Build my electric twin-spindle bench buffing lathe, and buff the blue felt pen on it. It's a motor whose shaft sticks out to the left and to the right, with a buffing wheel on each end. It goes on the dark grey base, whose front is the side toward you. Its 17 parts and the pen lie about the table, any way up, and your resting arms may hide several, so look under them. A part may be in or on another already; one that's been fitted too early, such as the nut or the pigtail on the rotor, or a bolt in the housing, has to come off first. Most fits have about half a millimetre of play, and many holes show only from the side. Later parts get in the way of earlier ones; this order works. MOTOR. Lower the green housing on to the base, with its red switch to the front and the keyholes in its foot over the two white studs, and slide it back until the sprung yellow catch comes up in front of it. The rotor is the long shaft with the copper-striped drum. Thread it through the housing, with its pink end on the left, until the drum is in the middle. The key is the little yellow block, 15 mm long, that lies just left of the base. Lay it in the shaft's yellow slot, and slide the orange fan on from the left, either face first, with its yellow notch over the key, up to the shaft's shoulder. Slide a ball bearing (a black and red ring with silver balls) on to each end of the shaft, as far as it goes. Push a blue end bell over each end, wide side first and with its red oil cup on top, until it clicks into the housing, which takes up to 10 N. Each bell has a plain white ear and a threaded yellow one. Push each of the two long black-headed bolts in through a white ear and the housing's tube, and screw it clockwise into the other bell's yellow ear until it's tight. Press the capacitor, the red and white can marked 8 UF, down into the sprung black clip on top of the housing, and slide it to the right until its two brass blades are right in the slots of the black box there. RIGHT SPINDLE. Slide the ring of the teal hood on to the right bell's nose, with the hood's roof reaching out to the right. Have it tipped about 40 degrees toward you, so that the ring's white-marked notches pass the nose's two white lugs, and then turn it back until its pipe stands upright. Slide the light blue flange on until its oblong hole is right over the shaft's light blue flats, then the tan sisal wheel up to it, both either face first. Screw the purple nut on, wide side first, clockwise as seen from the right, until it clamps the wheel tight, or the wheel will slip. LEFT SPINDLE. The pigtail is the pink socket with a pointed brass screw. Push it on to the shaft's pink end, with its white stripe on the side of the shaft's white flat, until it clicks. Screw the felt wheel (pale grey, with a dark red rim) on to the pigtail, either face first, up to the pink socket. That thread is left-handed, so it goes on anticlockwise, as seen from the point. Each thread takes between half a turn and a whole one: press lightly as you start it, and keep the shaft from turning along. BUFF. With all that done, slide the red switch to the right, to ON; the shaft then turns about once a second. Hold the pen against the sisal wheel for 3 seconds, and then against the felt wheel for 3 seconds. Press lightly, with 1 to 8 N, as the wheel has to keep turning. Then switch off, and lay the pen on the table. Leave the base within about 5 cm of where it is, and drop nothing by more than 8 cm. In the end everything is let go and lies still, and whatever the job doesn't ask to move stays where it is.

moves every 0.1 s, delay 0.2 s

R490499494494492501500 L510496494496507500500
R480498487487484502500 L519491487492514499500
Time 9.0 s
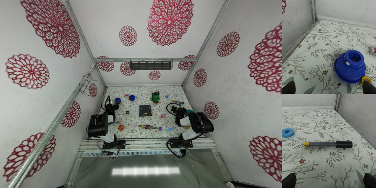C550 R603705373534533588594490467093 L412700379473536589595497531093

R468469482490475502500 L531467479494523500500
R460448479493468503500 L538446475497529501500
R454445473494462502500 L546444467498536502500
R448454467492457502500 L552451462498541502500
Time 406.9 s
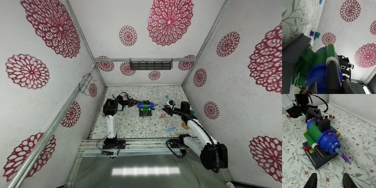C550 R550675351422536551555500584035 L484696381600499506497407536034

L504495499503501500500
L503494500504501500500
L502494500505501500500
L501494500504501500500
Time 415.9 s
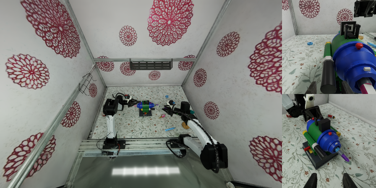C550 R550675351422536551555500584035 L484695381600500505505501400034

hold
L500498500
L500498500
L500498500
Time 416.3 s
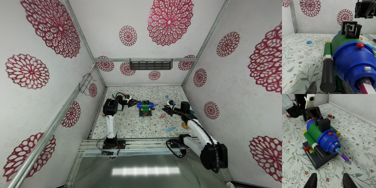C550 R550675351422536551555500584035 L484696381600500505505498400034

L500497500
L500497500
L500498500
L506497500
L511497500
L511497500
L508497501
L506497502
L504497503
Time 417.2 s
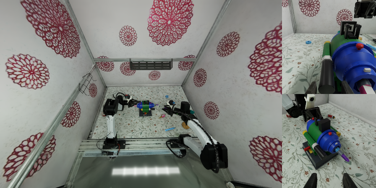C550 R550675351422536551555500584035 L485696380600500504504498400034

L503497503
L503497503
L503497502
L503497502
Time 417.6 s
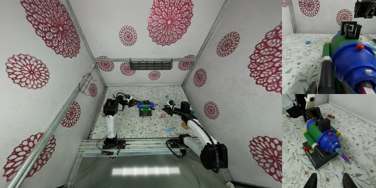C550 R550675351422536551555500584035 L485696380600500504504498400034

L502498501
hold
hold
hold
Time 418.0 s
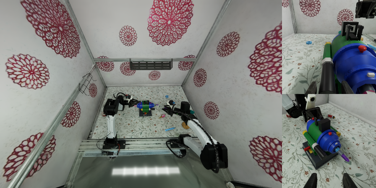C550 R550675351422536551555500584035 L486695381600500505505499400034

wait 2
L499499500501501500493
L499499500501501500493
L500499500501501500486
L500499500501501500486
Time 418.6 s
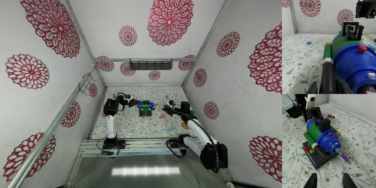C550 R550675351422536551555500584035 L486695381600500505505499400028

L499499500501501500486
L500500500501501500488
L500500500501501500493
L500500499501501500493
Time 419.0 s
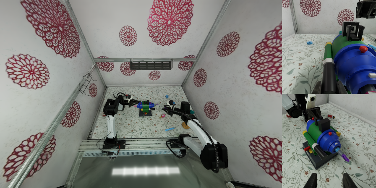C550 R550675351422536551555500584035 L486695381600500505505499400021

L500500499500501500493
hold
hold
hold
L501499500522500501490
